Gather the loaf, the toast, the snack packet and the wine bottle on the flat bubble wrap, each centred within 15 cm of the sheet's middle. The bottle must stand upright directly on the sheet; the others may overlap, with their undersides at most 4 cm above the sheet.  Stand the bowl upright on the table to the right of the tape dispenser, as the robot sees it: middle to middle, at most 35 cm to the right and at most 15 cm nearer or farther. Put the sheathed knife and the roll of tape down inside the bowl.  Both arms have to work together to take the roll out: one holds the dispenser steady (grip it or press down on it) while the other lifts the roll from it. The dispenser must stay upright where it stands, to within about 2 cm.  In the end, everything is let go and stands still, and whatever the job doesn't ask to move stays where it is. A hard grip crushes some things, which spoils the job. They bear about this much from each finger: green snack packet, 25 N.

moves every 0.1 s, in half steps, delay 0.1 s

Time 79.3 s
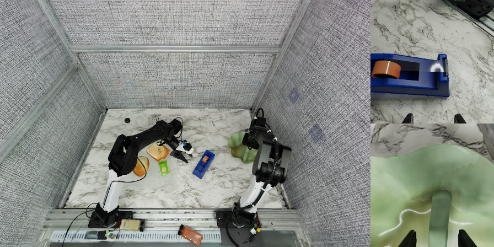C551 R596708381516593532589500455039 L503696348567557454441504419038

L497494475483504500500
L497496480486502499500
L497498486489502500500
L499502491493500502500
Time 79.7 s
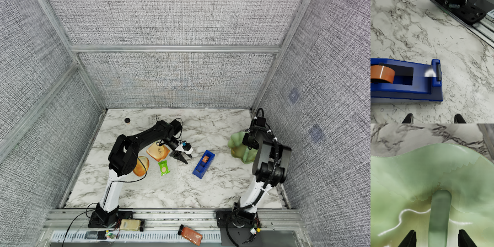C551 R596709381516593532589500455039 L502694346567554450440501420038

L500504496
hold
hold
hold
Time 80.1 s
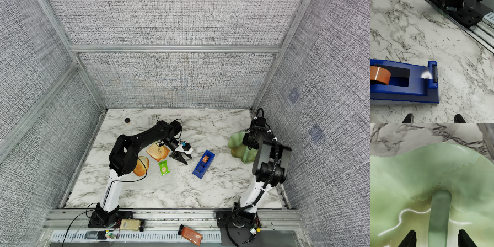C551 R596709381516593532589500455039 L502695345567553449440499420038

hold
R498472499 L516514493
R498446499 L531526482
R490404498499500502500 L545538473500502500500
R483366500502500501500 L553546465
R439376480496504505500 L546538475
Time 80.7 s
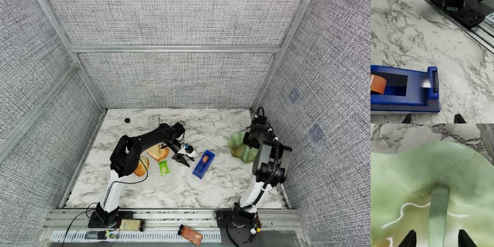C551 R596704380515594529589500455039 L506698342566553448439499421038

R393406455488506508500 L534534484
R358450435477510515500 L524526493
R353474426473514515500 L522522494
R364478425473520515500 L514518497
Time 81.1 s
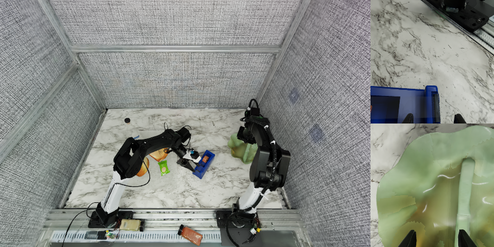C551 R580692377511596525589501455039 L512702338566553447438498422038

R370474427475522514500 L508514501
R370470427478522513500 L503512499
R368468431480522513500 L501512498
R366466432481524516500 L499512497
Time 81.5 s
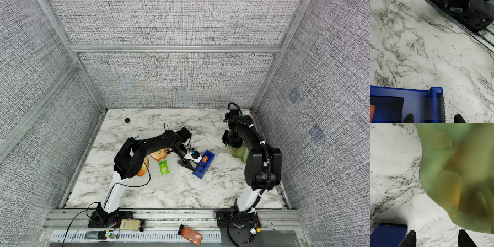C551 R557693367507599509587499451039 L513702338567553448439499421038

R365466434480524518500 L499512497
R374468437481524516500 L499510497
R384474441479522515500 L501506498
R410482451480520512500
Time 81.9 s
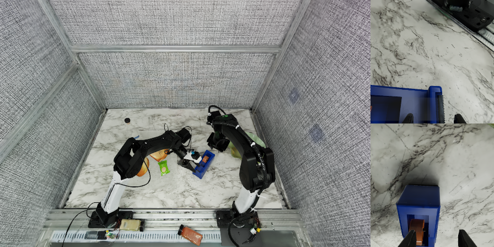C551 R536690359500600501584500445039 L513703338567553448439498421038

R430490459481518510500
R462492472486514507500 L499502502502500501495
R480490479490510504500 L499502502502500501495
R490488487495506502500 L499502502502500501490
